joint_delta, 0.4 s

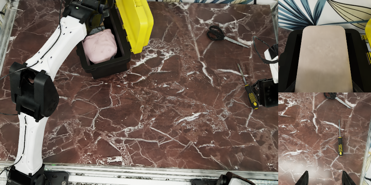R joints -21 73 80 -72 -16 -31, 282 -363 250, 48 11 -87, 23 -97 1, 52. L joints -20 136 126 -37 -30 -28, 605 172 159, 73 27 -63, 33 -94 -1, 67. Camera 18 -37 891, 34 2 -94, 5 -100 -1

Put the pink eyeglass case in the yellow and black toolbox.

L511535459574507501489
